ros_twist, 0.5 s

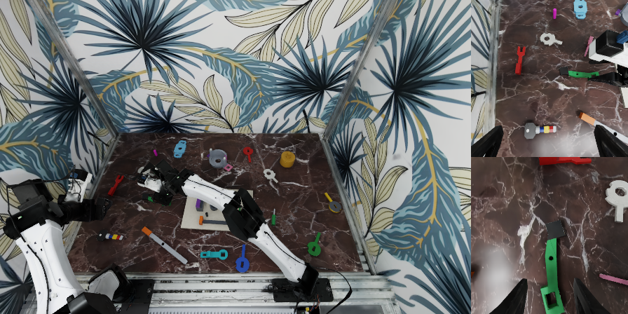R 333 242 64, 14 62 -77, 97 -22 0, 49. L 221 382 223, 63 -7 -77, -9 -100 2, 92. Camera -113 -65 890, 62 -1 -79, -1 -100 1

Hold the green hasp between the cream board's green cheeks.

right_twist: {linear: {x: 0.003, y: 0.023, z: -0.058}, angular: {x: 0.05, y: -0.05, z: 0.09}}
right_gripper: {position: 0.050}
left_twist: {linear: {x: 0.000, y: 0.000, z: 0.000}, angular: {x: 0.00, y: 0.00, z: 0.00}}
left_gripper: {position: 0.092}
